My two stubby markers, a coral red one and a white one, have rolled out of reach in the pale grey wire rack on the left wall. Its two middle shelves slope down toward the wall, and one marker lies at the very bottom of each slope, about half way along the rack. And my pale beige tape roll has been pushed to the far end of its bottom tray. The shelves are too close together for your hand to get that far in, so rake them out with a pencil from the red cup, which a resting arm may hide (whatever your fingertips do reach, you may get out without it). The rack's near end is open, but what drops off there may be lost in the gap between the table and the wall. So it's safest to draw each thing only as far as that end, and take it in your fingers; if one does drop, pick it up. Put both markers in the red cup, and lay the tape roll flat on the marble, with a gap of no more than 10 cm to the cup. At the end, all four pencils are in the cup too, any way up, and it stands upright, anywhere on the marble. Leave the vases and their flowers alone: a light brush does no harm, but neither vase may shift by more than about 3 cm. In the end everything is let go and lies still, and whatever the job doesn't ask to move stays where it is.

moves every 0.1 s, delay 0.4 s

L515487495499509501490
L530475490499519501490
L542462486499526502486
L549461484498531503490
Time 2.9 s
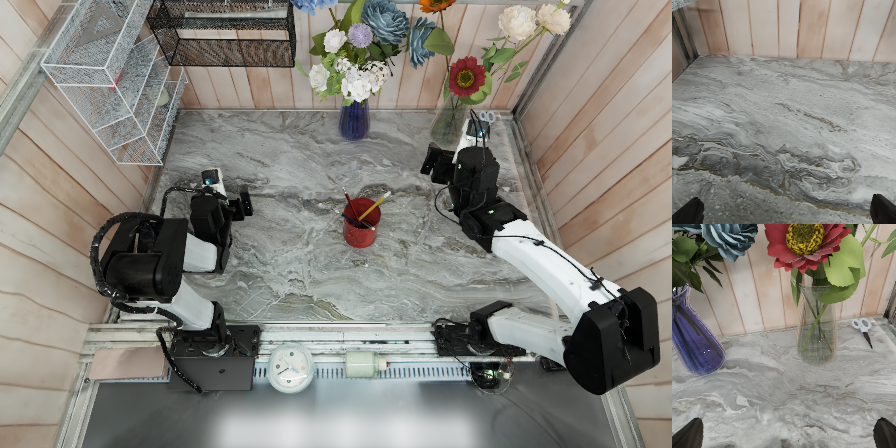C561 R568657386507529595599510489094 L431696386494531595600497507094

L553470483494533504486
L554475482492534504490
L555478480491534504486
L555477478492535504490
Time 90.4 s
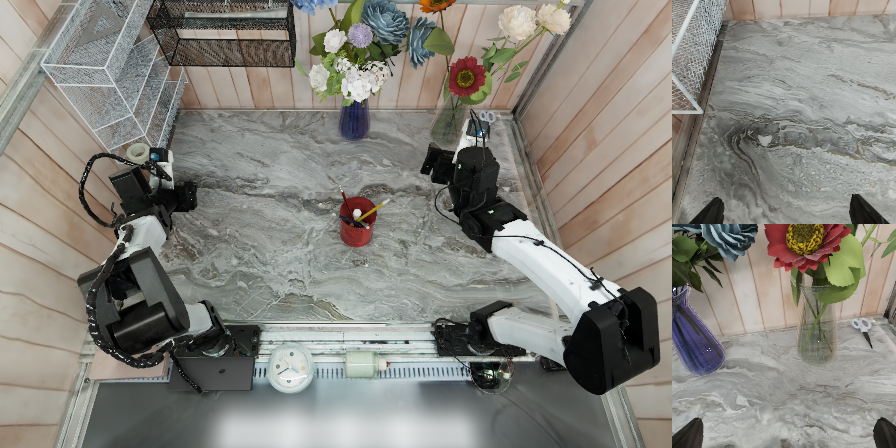C561 R568657386507529595599510489094 L402687382497555583600501502071

L474448524522500509500
L485445521520502510500
L494449516517503509500
L497457513514503508500
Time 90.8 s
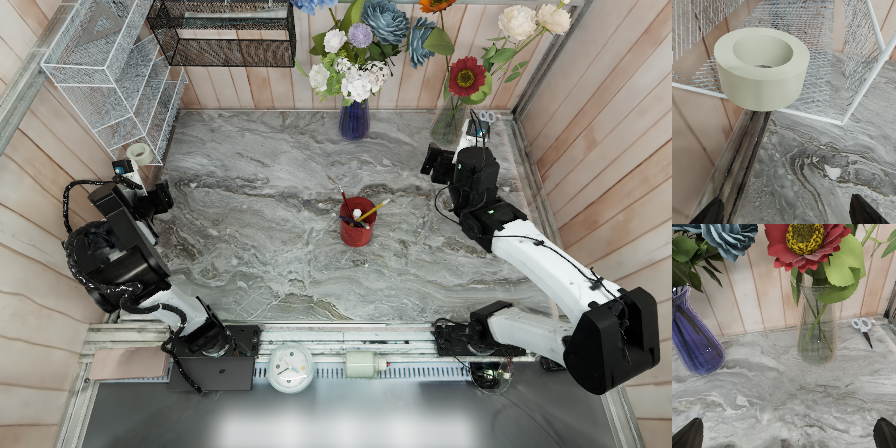C561 R568657386507529595599510489094 L382692385484540590598493521071

L498460512513504507500
L498461511512504507500
L498465510511503507500
L499474506508502506500
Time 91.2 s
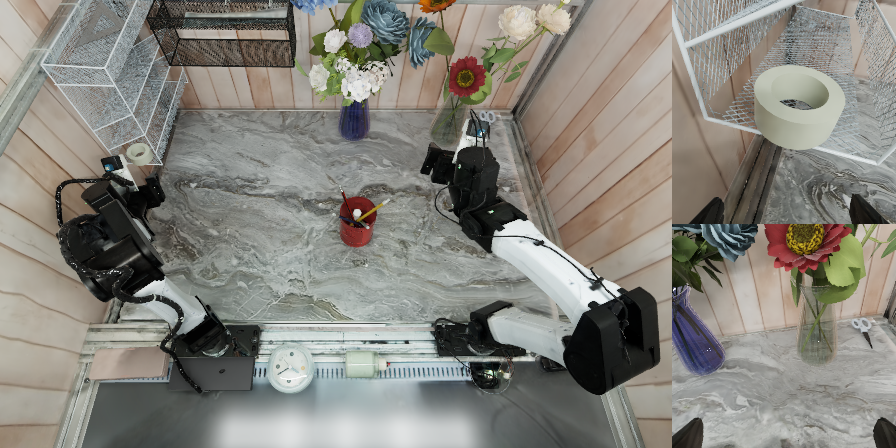C561 R568657386507529595599510489094 L377688388481533592597493523071

L500483502506501504500
L500488501503500502500
L500492500
L500496499
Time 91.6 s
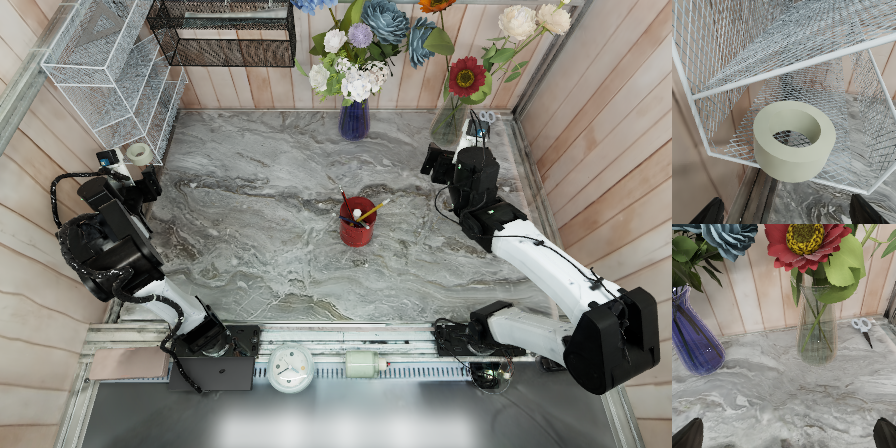C561 R568657386507529595599510489094 L377682391482526595598495520071

hold
hold
L500502500
L499502500
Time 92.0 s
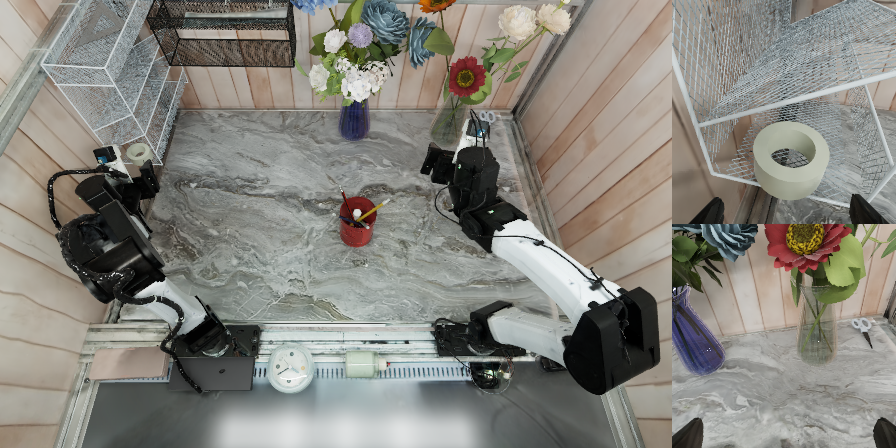C561 R568657386507529595599510489094 L377678391482521596598497519071

L499502500
L500502500
L500502500
L500502500
L500502500
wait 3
L499503508500501500500
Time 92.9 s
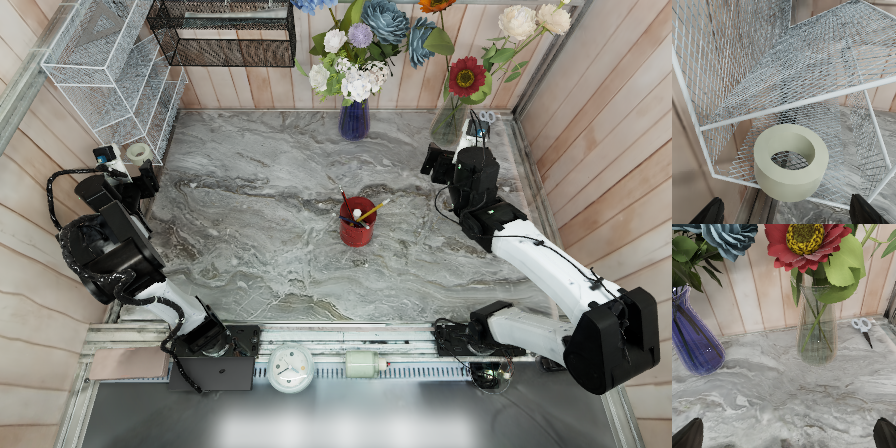C561 R568657386507529595599510489094 L377678391482521596598497519071

L497505515
L495508521500502499500
L495516523498503498500
L497517520498503498500
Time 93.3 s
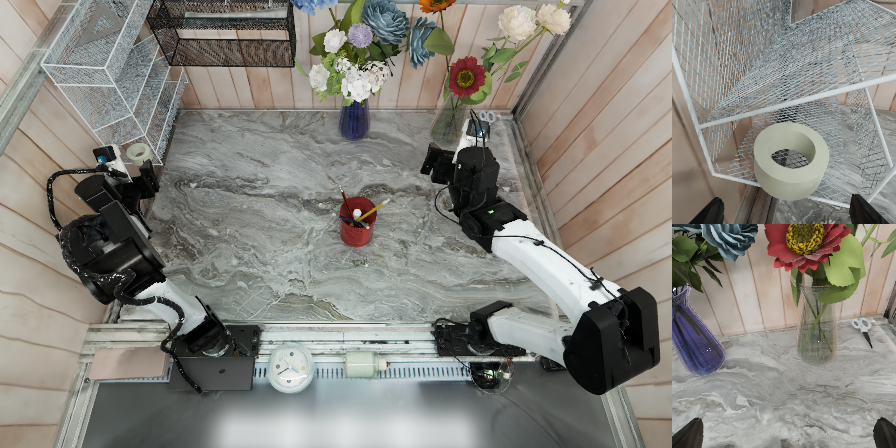C561 R568657386507529595599510489094 L377678392482522596598496519071

L498514518498503498500
L499513516
L500513516499502499500
L501515510498502498500
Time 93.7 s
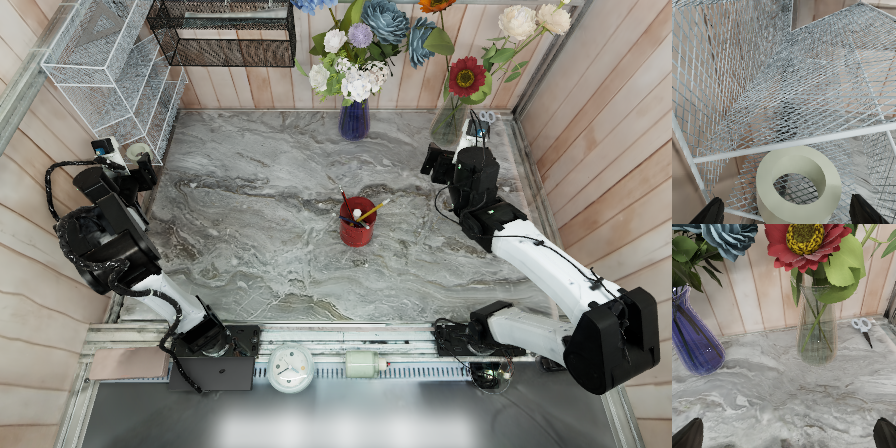C561 R568657386507529595599510489094 L374678397483521596598497518071

L501516505498501498500
L501515502498501498500
L501515502498500498500
L501515502498500498500
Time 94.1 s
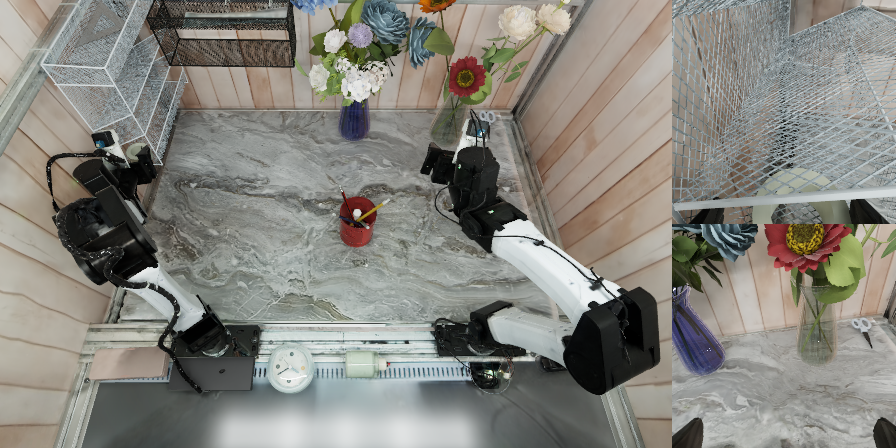C561 R568657386507529595599510489094 L374677402485520597599497516071

L501515502498500498500
L501514501497501498500
L501509500
L501502500
hold
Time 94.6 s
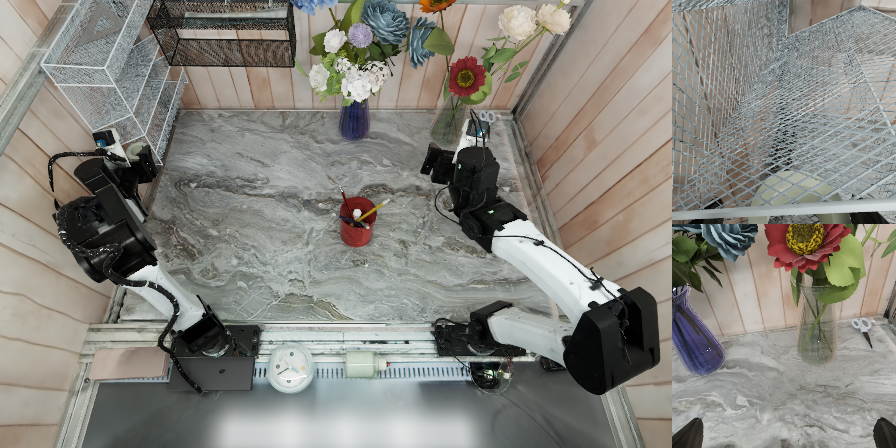C561 R568657386507529595599510489094 L374678403485520597599497515071

hold
L500500500500500500469
L500500500500500500469
L500501500500500500483
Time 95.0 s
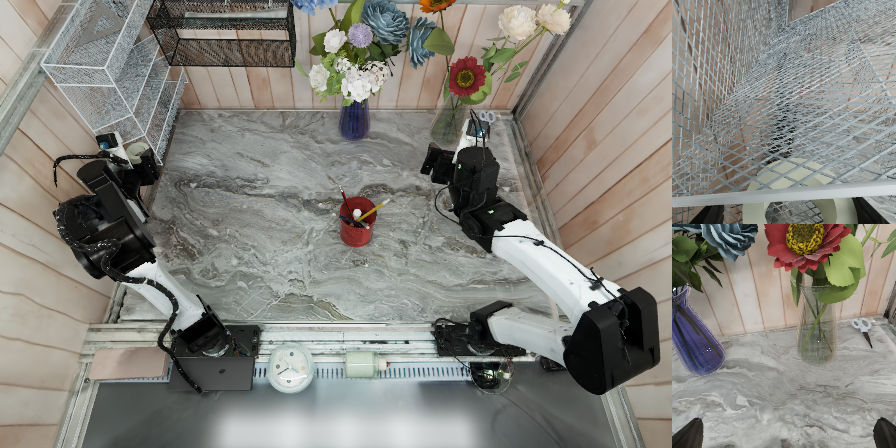C561 R568657386507529595599510489094 L374681403486522597599496515071

L500501500500500500484
L500501500500500500484
L501497492500499500490
L503493483501498501490
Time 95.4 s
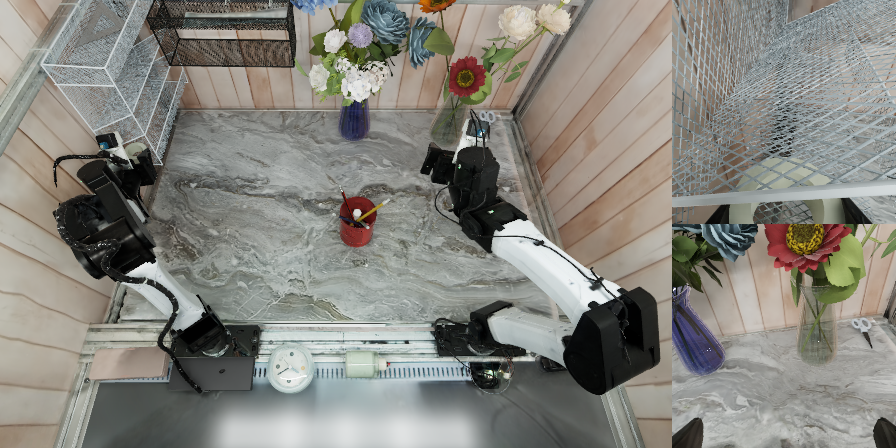C561 R568657386507529595599510489094 L374681403486522597599496515057

L506492471501497501490
L509489461501496501490
L517489460501497501490
L525489463501499501490
L548493476500506501490
L566498488499511501490
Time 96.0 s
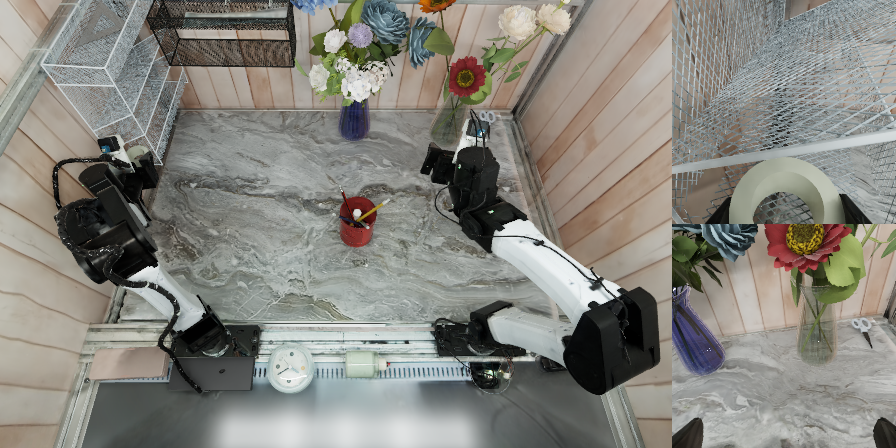C561 R568657386507529595599510489094 L376681399485522596599495516057

L579503498497515501490
L583507500496516500490
L578509501496515501490
L575511502496513501490
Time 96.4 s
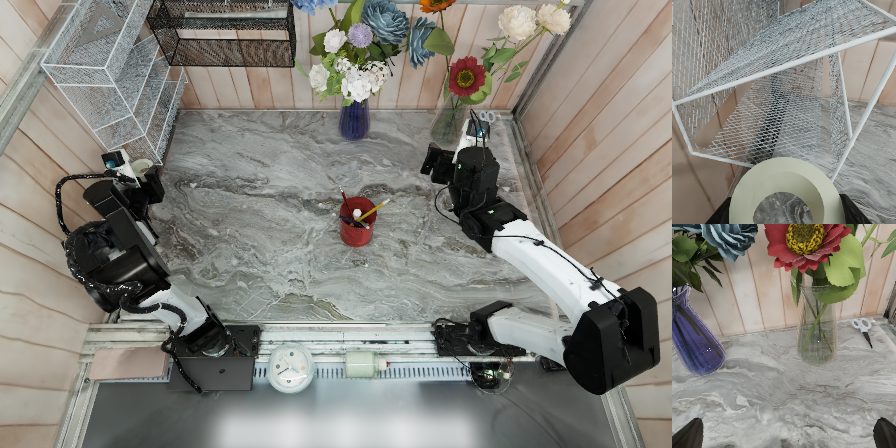C561 R568657386507529595599510489094 L385680389486523596599495516057

L573514501496512501490
L572514500497512501490
L569514497497511502490
L568514496498511502490
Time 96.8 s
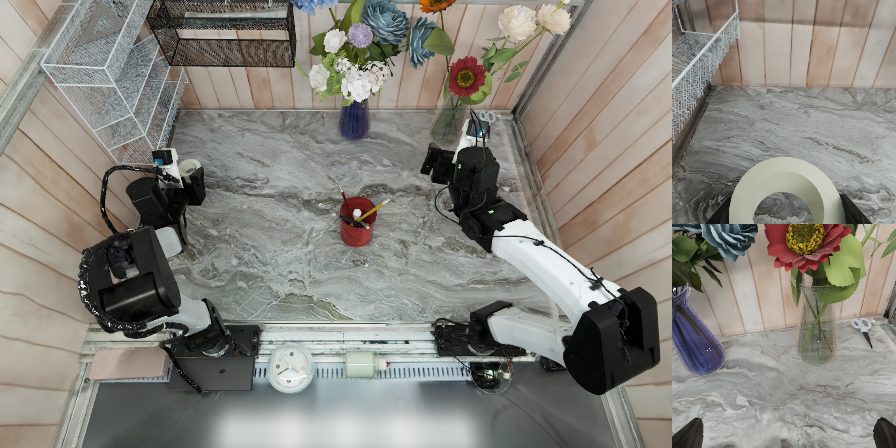C561 R568657386507529595599510489094 L415682390508527596600495493057

L568517493498511502490
L567519491498511502490
L566518489499510502490
L565516489501510501490
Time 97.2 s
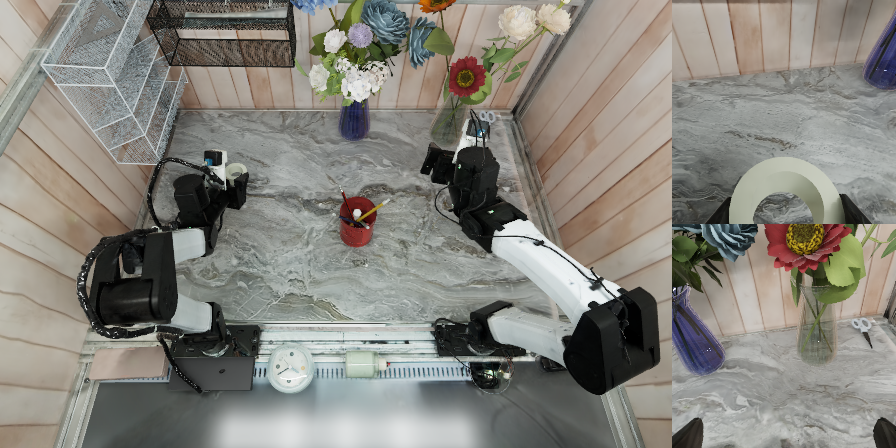C561 R568657386507529595599510489094 L443687391526533591596496474057

L562514491502510501490
L560511493503509500490
L547511498505506499490
L535513501506503498490
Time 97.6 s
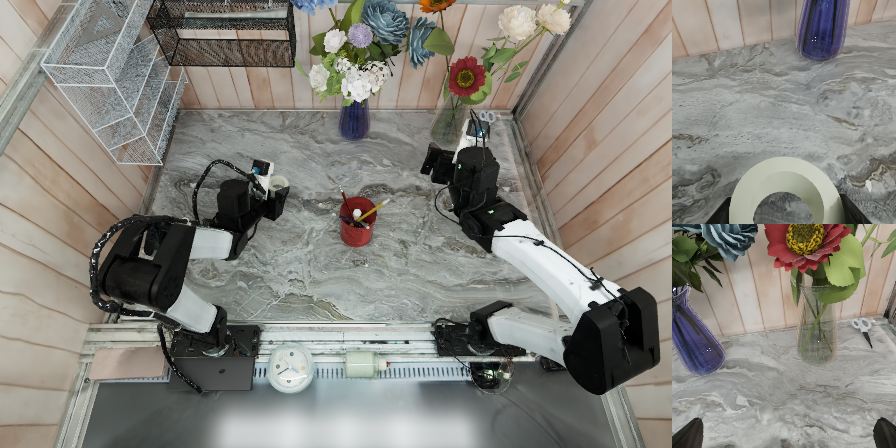C561 R568657386507529595599510489094 L468696386541540582590497457057

L518516503506499497490
L509515504507497496490
L505505507508496495490
L503501506507497495490
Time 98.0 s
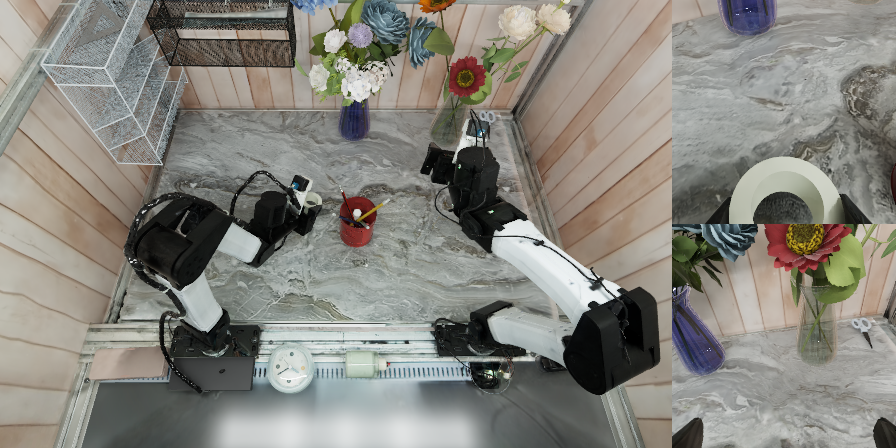C561 R568657386507529595599510489094 L489707380551545573583499444057

L500501504504498497490
L498501502502498498490
L498500501
L497500500
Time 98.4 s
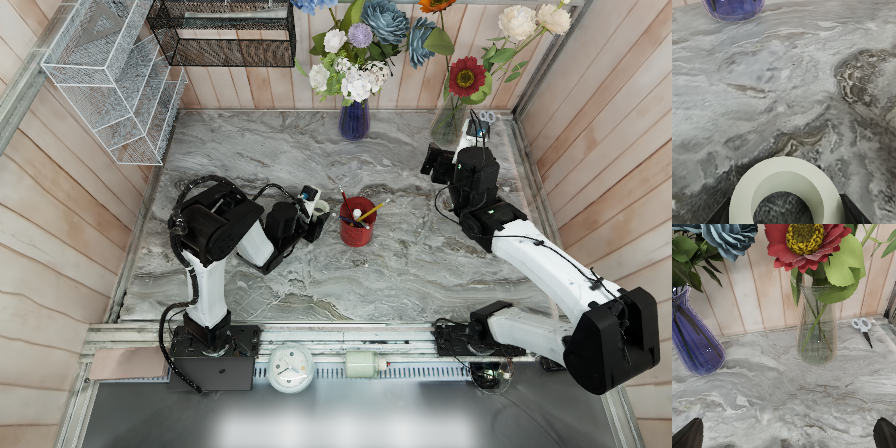C561 R568657386507529595599510489094 L492714380551542575583499444057

L497501500
L497501500
L498500500
L498501500
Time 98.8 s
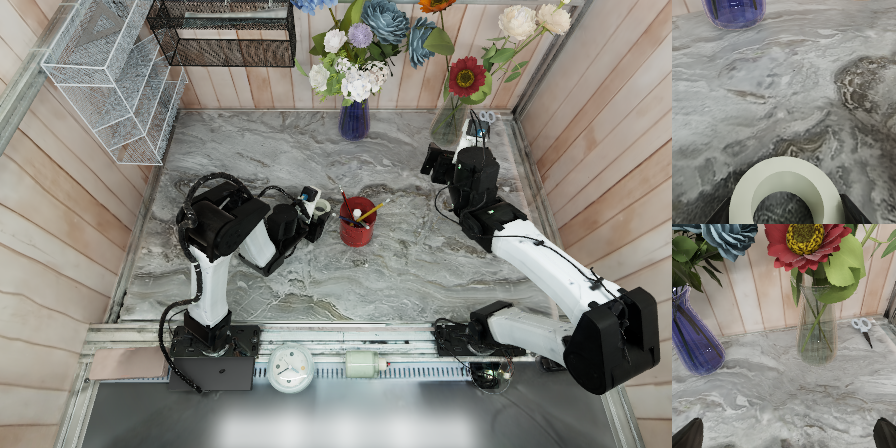C561 R568657386507529595599510489094 L493715381551540576583499444057

L498500499
hold
hold
hold
L500501499500500501516
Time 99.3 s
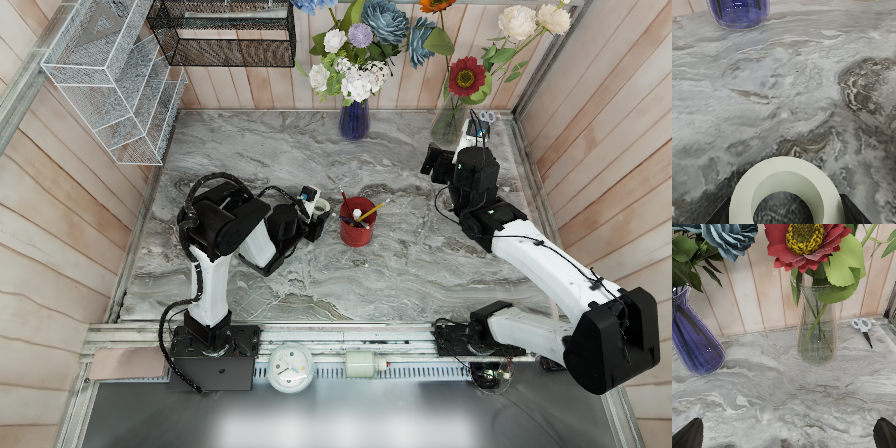C561 R568657386507529595599510489094 L492715381550539577584499446057

L500501499500500501516
L500500499500501501513
hold
hold
hold
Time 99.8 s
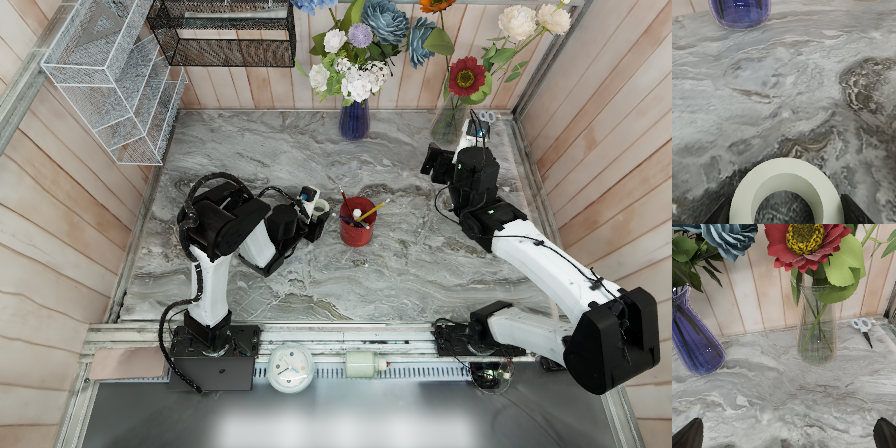C561 R568657386507529595599510489094 L492715381550539577584499446065

L500488497
L498476495
L495463495
L494456496
L488459498
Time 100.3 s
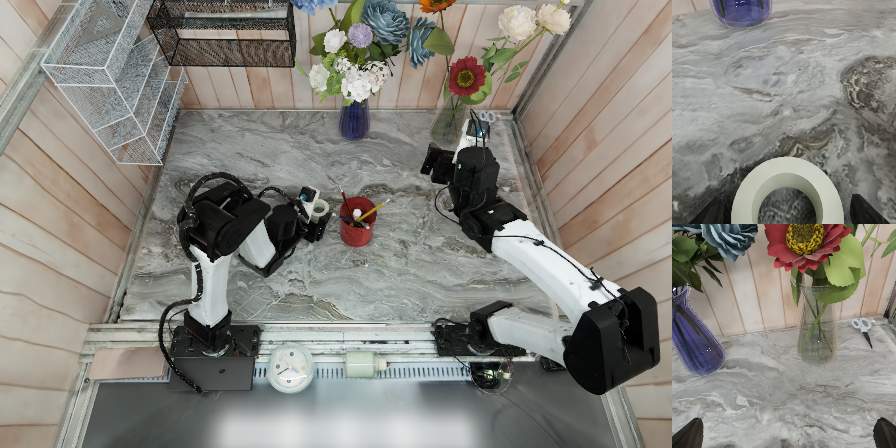C561 R568657386507529595599510489094 L491715381550540577584499446071

L483466497496501502500
L477468500495500503500
L477467502495500503500
L484472503496502502500
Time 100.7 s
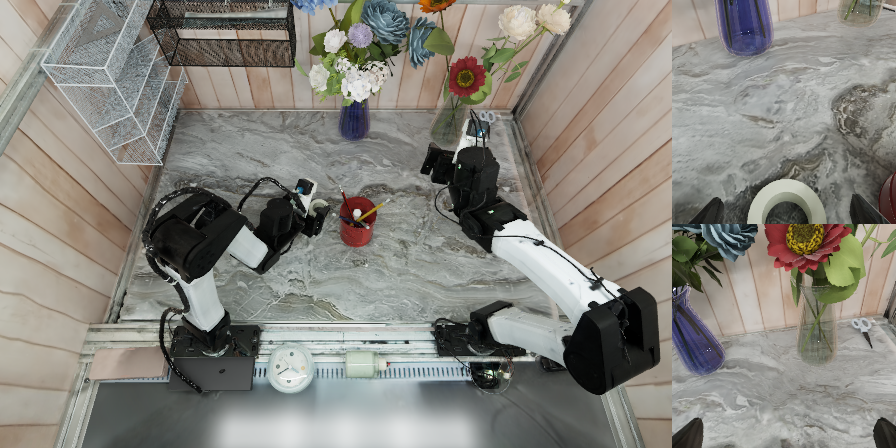C561 R568657386507529595599510489094 L491702380551536578584500446071

L489477502497502502500
L495490500496503502500
L498495499497502501500
L500494501
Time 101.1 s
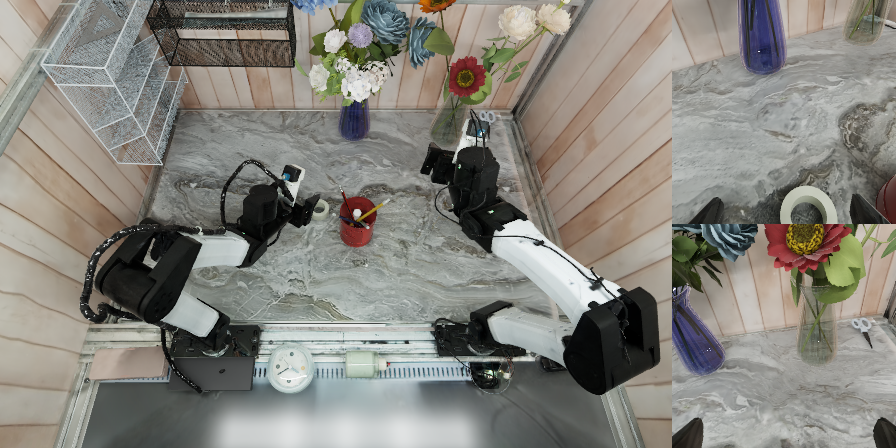C561 R568657386507529595599510489094 L484689380549536579585499447071

L500490503
L500487505
L500486505503501499500
L500486505503501499500
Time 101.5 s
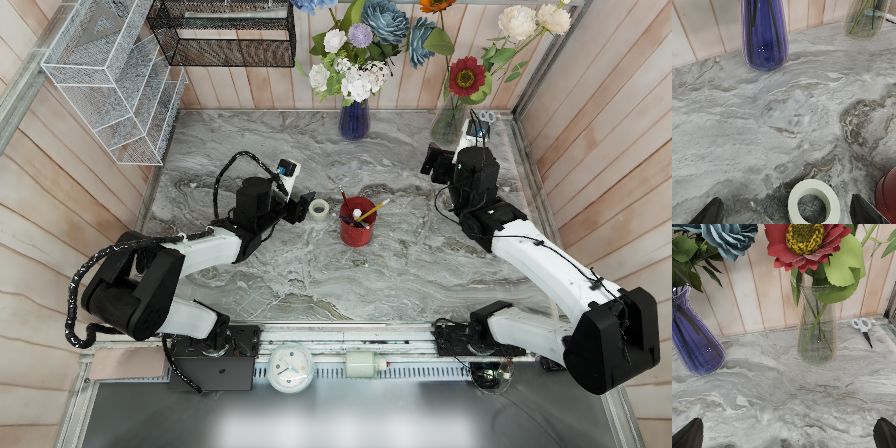C561 R568657386507529595599510489094 L482688380549541577584499446071

L500489503503500499500
L501495501
hold
hold
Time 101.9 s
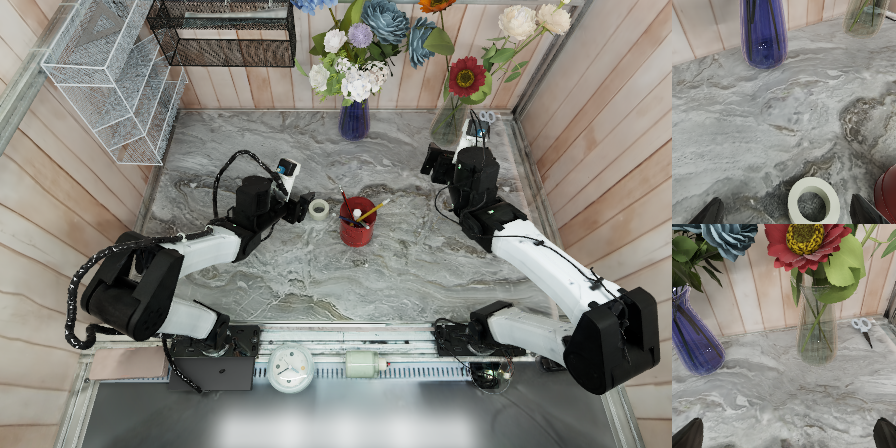C561 R568657386507529595599510489094 L482687380550541576584499446071

hold
hold
hold
hold
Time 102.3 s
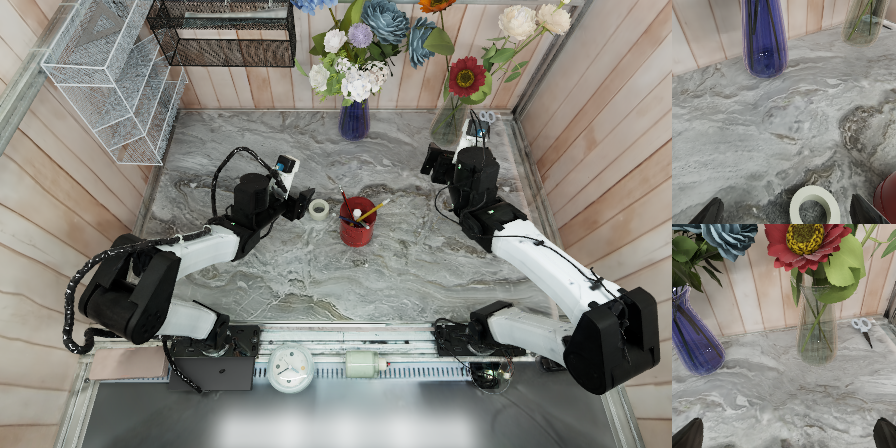C561 R568657386507529595599510489094 L482685381550540577584499446071

hold
hold
hold
hold
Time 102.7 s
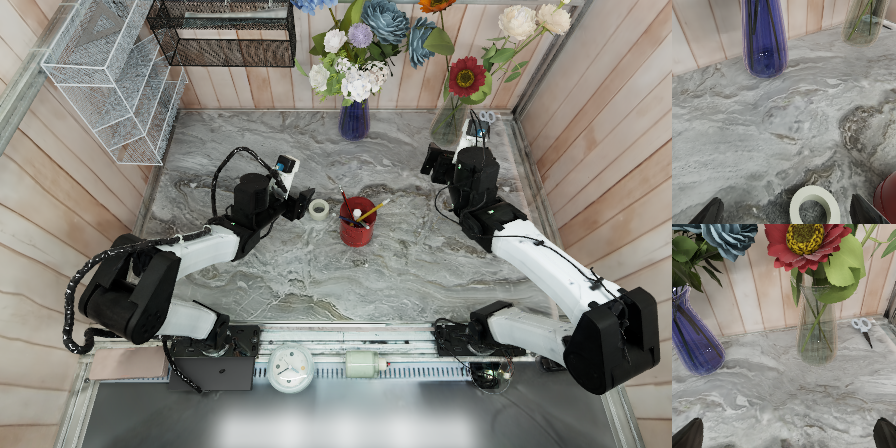C561 R568657386507529595599510489094 L482685381550540577584499446071

hold
hold
hold
hold
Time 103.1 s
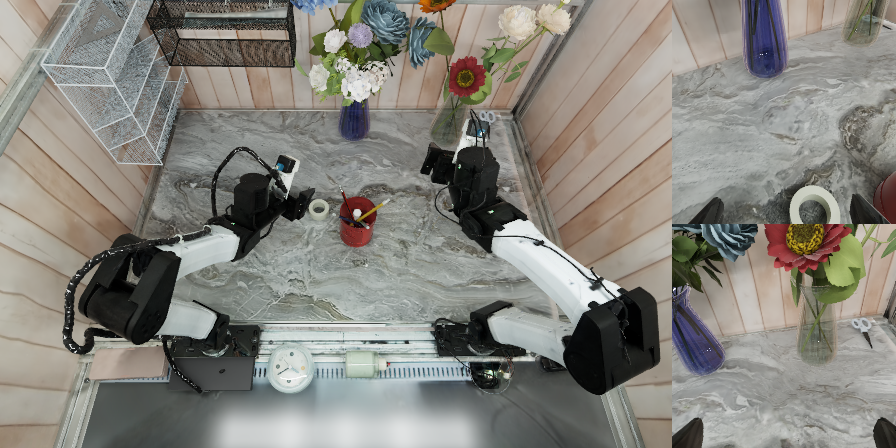C561 R568657386507529595599510489094 L482685381550540577584499446071

done
